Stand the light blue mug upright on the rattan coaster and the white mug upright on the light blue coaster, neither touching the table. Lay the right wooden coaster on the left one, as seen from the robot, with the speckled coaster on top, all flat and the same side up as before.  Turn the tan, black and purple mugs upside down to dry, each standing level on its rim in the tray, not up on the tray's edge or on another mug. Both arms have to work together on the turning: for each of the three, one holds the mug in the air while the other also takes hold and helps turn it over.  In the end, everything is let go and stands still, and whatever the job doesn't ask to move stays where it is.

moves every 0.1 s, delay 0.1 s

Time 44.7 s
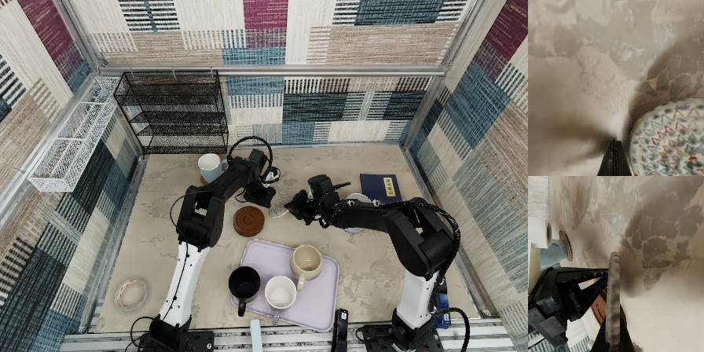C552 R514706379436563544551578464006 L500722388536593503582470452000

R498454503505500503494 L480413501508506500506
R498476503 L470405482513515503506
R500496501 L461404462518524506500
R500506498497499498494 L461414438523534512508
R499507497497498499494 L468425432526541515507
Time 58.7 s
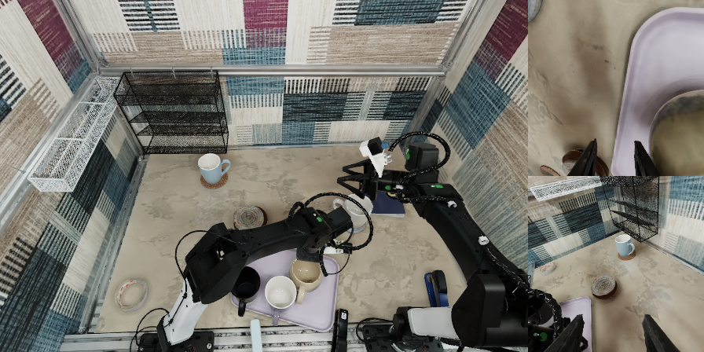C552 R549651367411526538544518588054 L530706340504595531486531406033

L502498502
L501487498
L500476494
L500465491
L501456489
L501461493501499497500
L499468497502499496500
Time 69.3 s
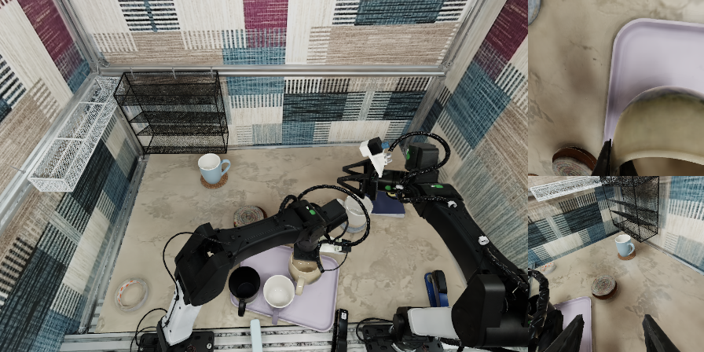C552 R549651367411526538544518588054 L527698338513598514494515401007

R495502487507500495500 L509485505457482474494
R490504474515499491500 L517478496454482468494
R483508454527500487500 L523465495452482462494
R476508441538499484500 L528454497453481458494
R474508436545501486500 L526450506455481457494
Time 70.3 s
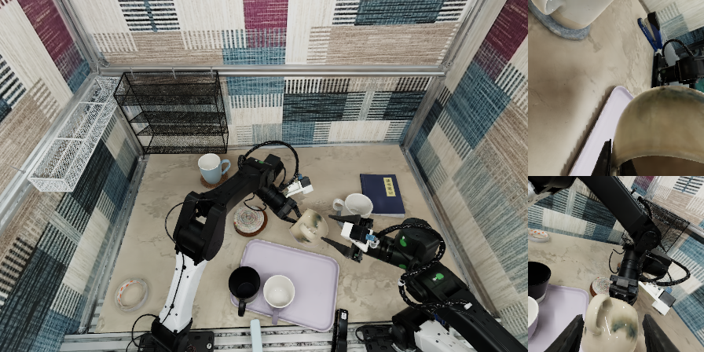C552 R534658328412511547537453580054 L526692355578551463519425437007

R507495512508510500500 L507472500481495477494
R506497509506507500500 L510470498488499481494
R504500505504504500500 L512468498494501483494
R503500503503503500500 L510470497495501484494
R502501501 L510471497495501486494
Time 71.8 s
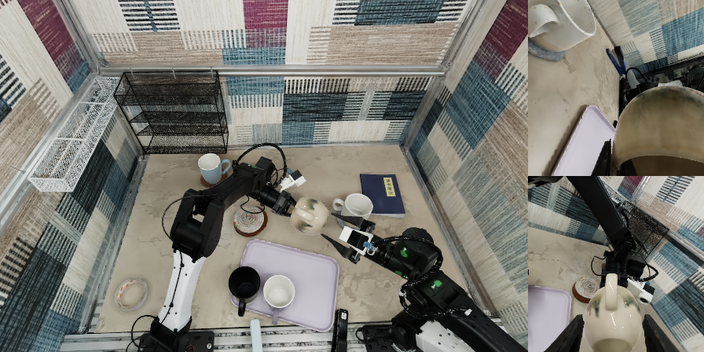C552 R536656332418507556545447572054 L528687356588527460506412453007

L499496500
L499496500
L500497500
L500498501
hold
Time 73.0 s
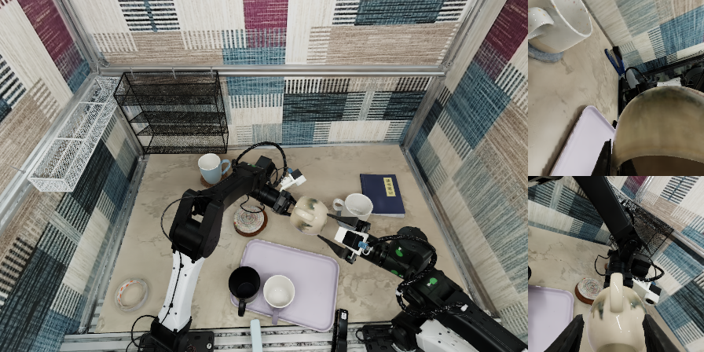C552 R531660333417511554542448574054 L528685356588527460505413451007

R475490520505504501500
R476483522507504503500
R477477522507503505500
R477474521508502506500
R484473514507502506500
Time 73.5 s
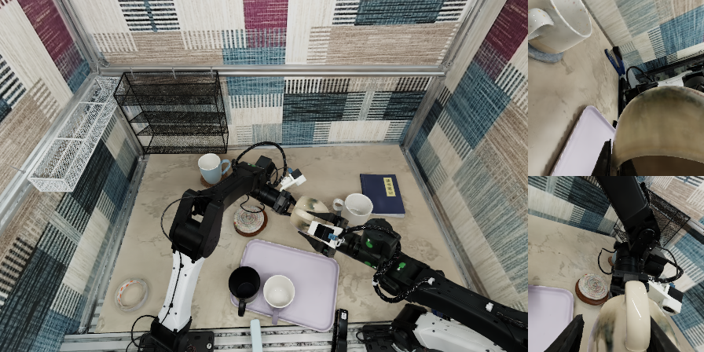C552 R521665340419516556541447574054 L528685356588527460505413451007

R491473509507501506500
R496475504506501505500
R497478503505500504500
R498481503504500504460
R497482503504500504460
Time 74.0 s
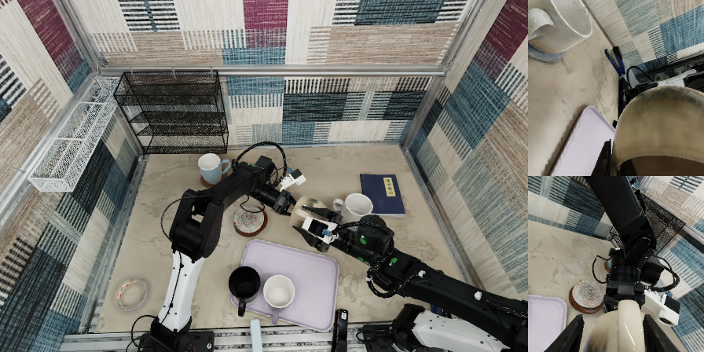C552 R519663341419512557543446573037 L528685356588527460505413451007

R498485502503500503464
R496493499501498501484
R497493498501498501484
R497493498501498501484
R497494498 L500502499
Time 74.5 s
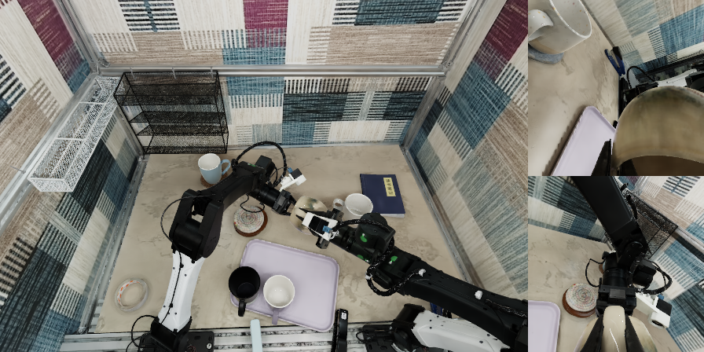C552 R519661343420511559545445571016 L528685356588527460504413451007

R498494498 L500502499
R498494498 L500502499
R498494497 L500502499
R498495497 L500502499
R498495497 L500502499
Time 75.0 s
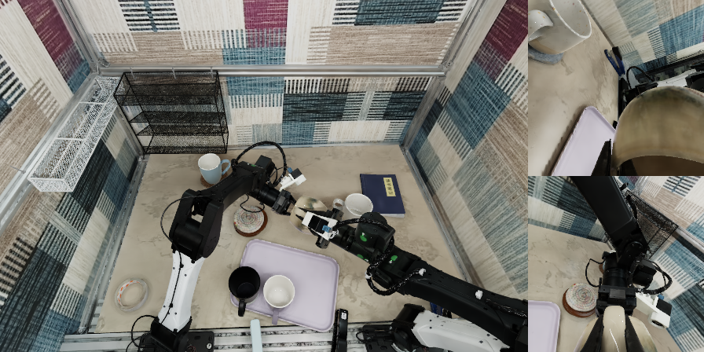C552 R519660343420511559545445571016 L528685356588527460504413451007

R498495497 L500502499
R498495498 L500503499
R498495498 L500503499
R498495498 L500502499
R498495498 L500502499
R498495498 L500503499
R499495498 L500503499
R499496498 L500503499
R499496498 L500503499
R499496498 L500503499
R499496498 L500503499
R499496498 L500503499
R499496498 L500502500
R499496498 L500502500
R499496498 L500502500
R499496498 L500502500
R499497498 L500502500
R499497498 L500502500
R499497498 L500502500500500500530
R499497499 L500502500500500500530
R501497501 L500502501502500500522
R505500506500505500490 L499502503503500499500
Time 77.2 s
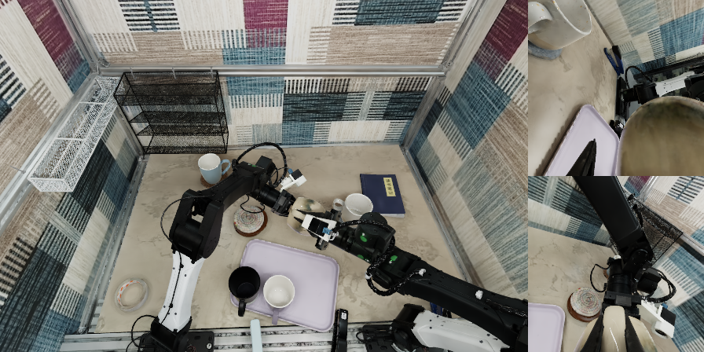C552 R518659341417510555541445573016 L528685355587527460506411455035

R505500506500505500490 L499502503504500499500
R505500506500505500490 L499502503504500499500
R514501499499504499490 L488498509504500499500
R523503492497504498490 L476495514503500499500
R520518490486505490490 L461470503515496496500
R512541493473505481490 L446454492525491494500
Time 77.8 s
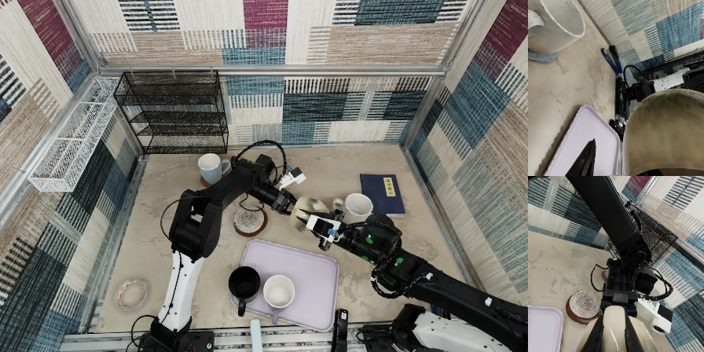C552 R521654338417506555543444571016 L525680355588526460501415448036

R502564497461505471490 L439452475533485493507
R500578500455507465490 L447440469544483490507
R508593497452511457490 L457441470550482489508
R518602491450514452490 L463447478551480489500
R529602485452516447490 L463456485547478490506
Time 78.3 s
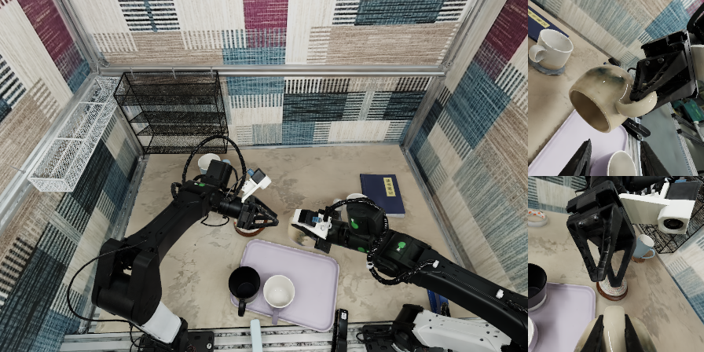C552 R515666336424549542529468590016 L502660336596527492508447415045

R538597480454516444490 L461461488543477491500
R539587479459515443490 L461461485539478491506
R540578478463513443490 L461460482536480492500
R538570479468511443490 L465465484531482494505
R537565480472509444490 L469470486526484495500
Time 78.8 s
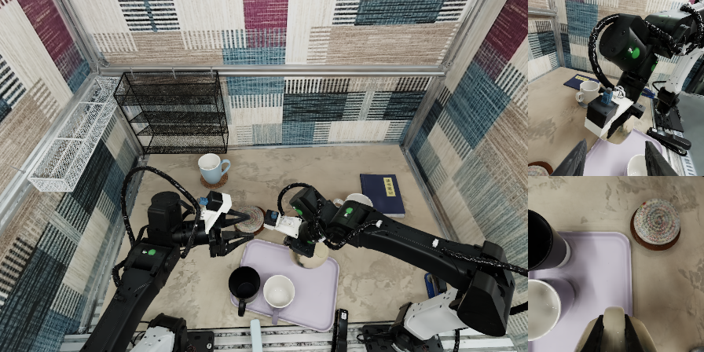C552 R511687334462591516527494596016 L486645324596510528528495404053

R536558482477507449490 L481483496515489497500
R537551483481506454490 L490493503506494498500
R545537482485505462490 L497500508
R552525482489504468490 L498501507
R557518482491503471490 L498500507
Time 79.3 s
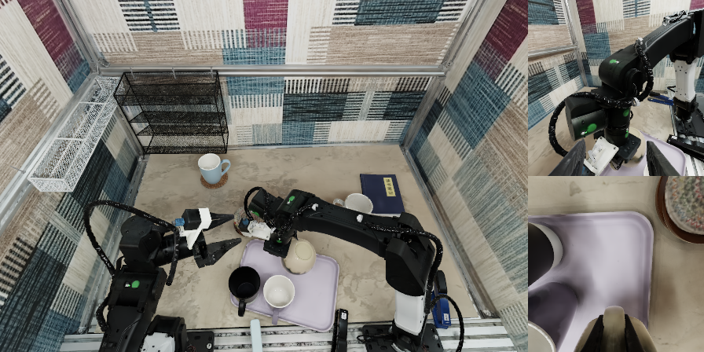C552 R503699334484599504529501596016 L482640321593503536535508407055

R556516482491503473490 L498500507
R554516483491503474490 L498500506
R552515484492503475490 L499500504
R549515484492502476490 L499500502
R546514483491502478490
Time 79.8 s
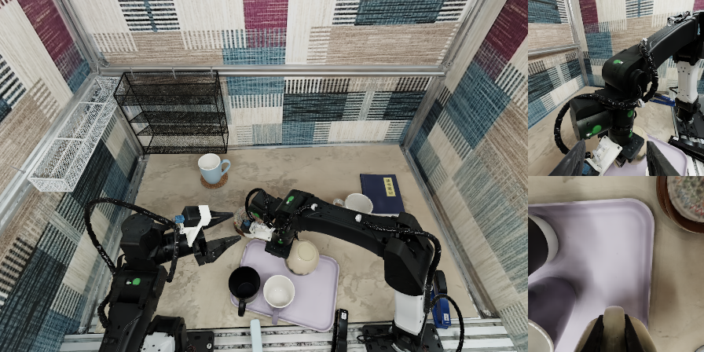C552 R507700334491599504530499595016 L482640322593503537536507407055

R541512483491501480490
R535509482491501483490
R529506483492500487490
R524503485493500490490
R518501488494500492490
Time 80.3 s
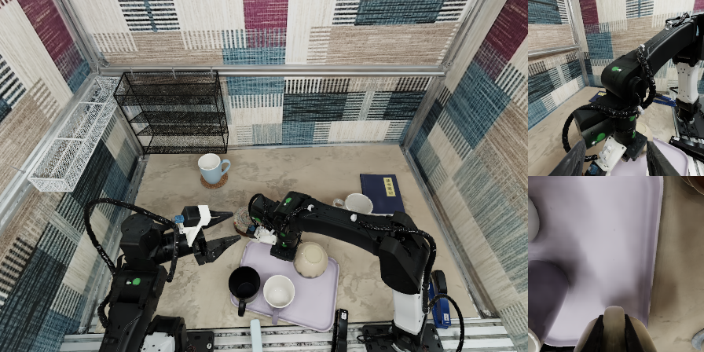C552 R514703331503600500531499595016 L482640322593503537537507407055

R513498491496500494490
R509498493497500496490
R505498496
R502498498
R500498499
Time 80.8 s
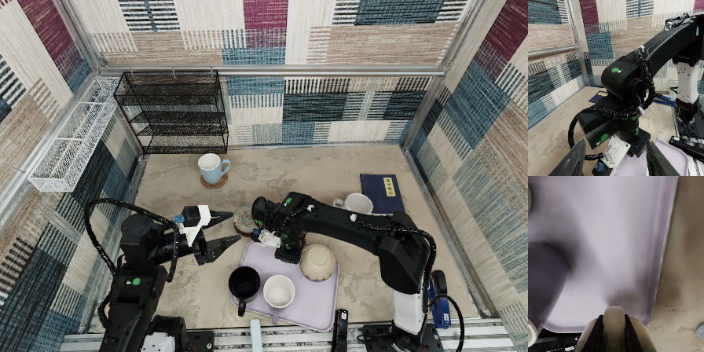C552 R517703329509600497531500595016 L482641322593503537537507407055

R498498500
R498498501
R498498501
R498498501
R498499501
R498498501
R498499501
R498499501
hold
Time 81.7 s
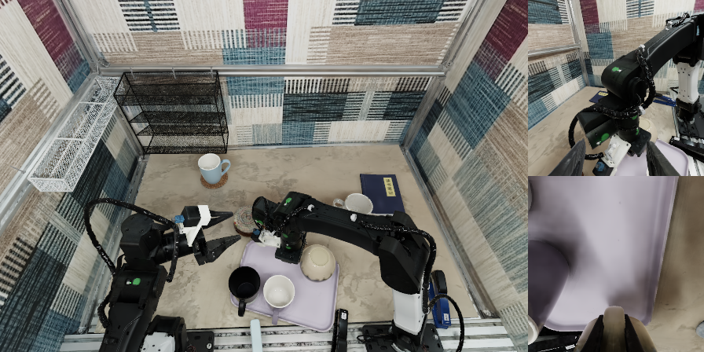C552 R517703329508600497531500595016 L482641322593503537537507407055

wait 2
R500509499499500500490
R502518497498500499490
R503527495497500498490
R505535493496500496490
R505535493496500496490
R503531495497500497490
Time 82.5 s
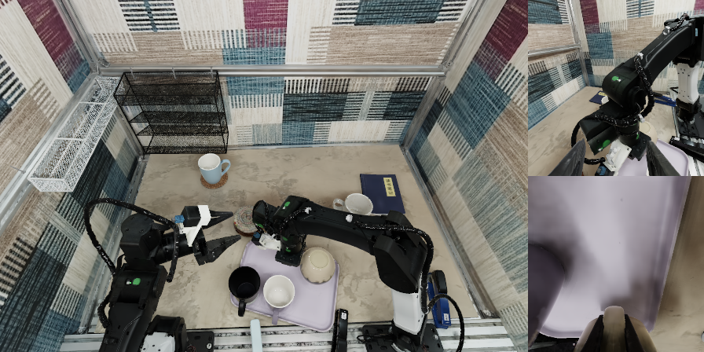C552 R518709328511599495531501595016 L482641322593503537537507407055

R502525496
R501522497
R502517497
R503514496
R504510496498500499524
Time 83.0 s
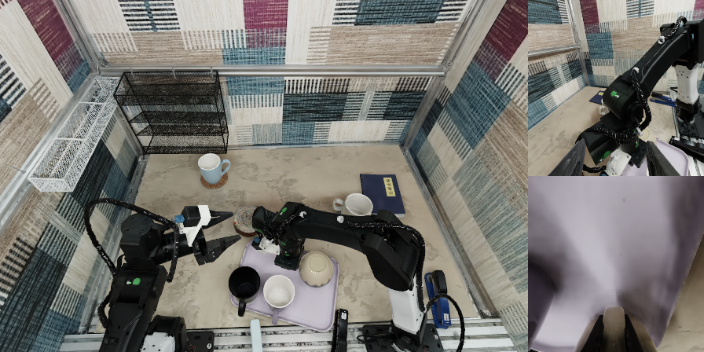C552 R517714329511599495531501595016 L482641322593503537537507407055

R505508495498500499525
R505508495498500498521
R504508495
R503508496
R503508497
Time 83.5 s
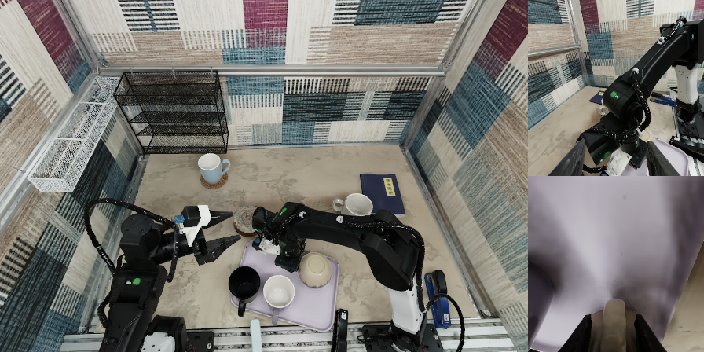C552 R518714328512599495531501595040 L482641322593503537537507407055

R503508497
R503508497
R501506498
R498503500
R497502501
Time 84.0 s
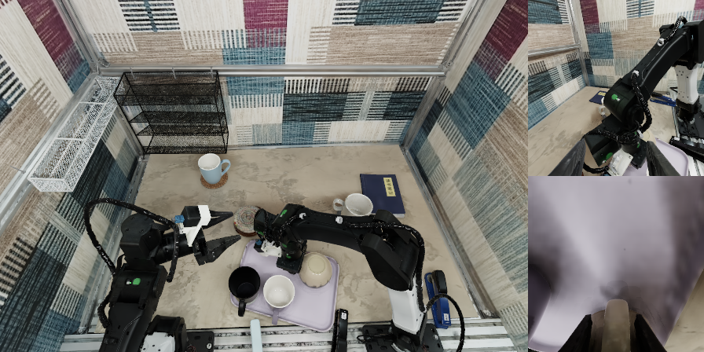C552 R519716328513599494531502595040 L482641322593503537537507407055

R498502500
hold
hold
hold
hold
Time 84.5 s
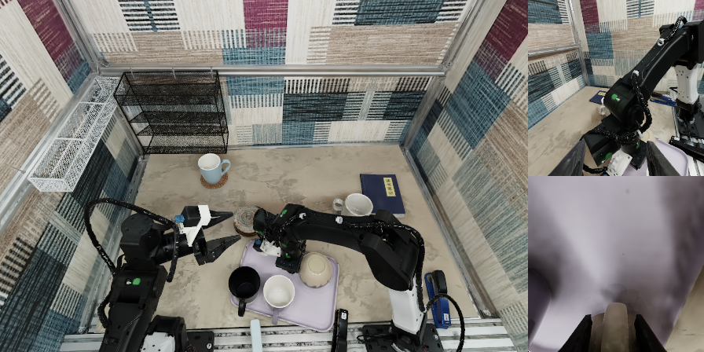C552 R519716328512599494532502595040 L482641322593503537537507407055

hold
R500476500501500503506 L494494494502499501500
R499452501503500506506 L487488489504498502500
R500435500503500504511 L489487488505499501500
R499422501503500504508 L496485487505502501500
R492430486504506507493 L503489489504505500500
R490445469505513509490 L503490491503504500500
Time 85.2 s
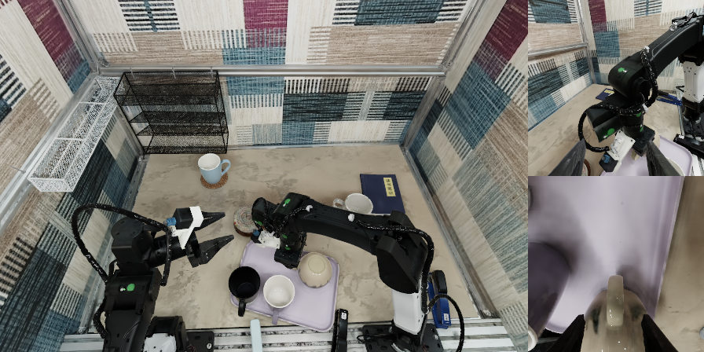C552 R516699329506600497533501594048 L478640322591504542542508409055

R491474455505515510486 L503490492504504500500
R489494452506515513491 L503490493504503500500
R493502470505512510495 L502491494504503500500
R489498490504509509500 L502493495503502500500
R485490504505506509500 L501496497
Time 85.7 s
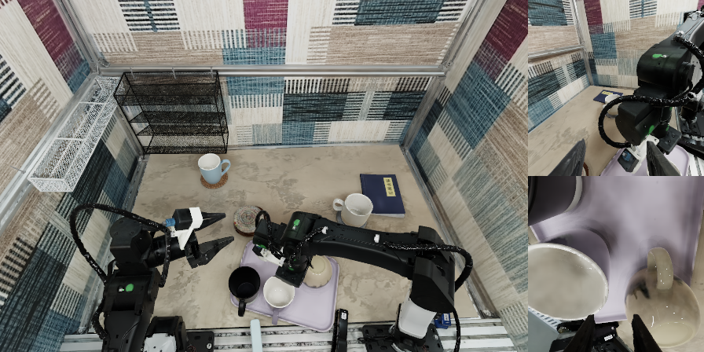C552 R516697313501600499546500589035 L478638320592503540539509408055

R489489505504503508500 L501498498
R493489503503502506500
R494489502503501505500
R496490501503500504500
R497491501502500503500
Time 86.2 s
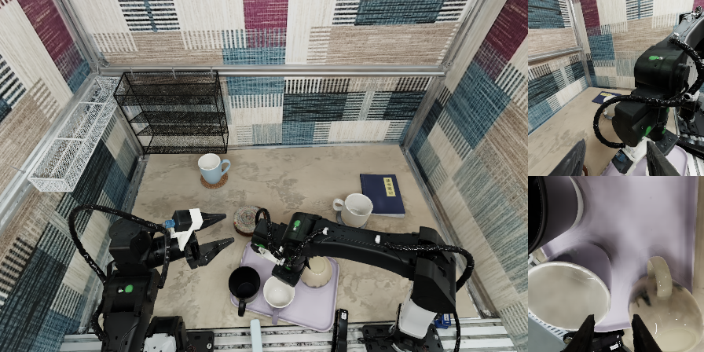C552 R514696314497600502549500587035 L478638320592503539538510408055

R498494501
R498497500
hold
hold
hold
